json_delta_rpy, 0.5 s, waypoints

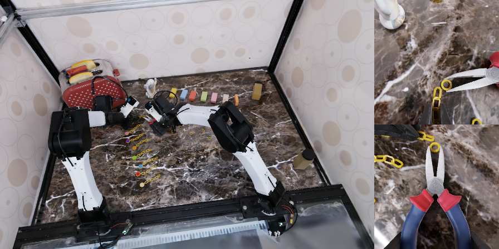R 408 87 18, 39 38 -84, 70 -72 0, 65. L 476 201 13, 45 -62 -64, -81 -58 0, 9. Camera -178 -2 859, 57 -4 -82, -11 -99 -2

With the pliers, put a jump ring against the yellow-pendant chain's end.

{"right": {"position": {"x": 3.0, "y": 2.3, "z": 35.5}, "rotation": {"roll": 2.6, "pitch": -2.6, "yaw": -0.1}, "grip": 0.83}, "left": {"position": {"x": 0.1, "y": 0.0, "z": 0.0}, "grip": 0.04}}
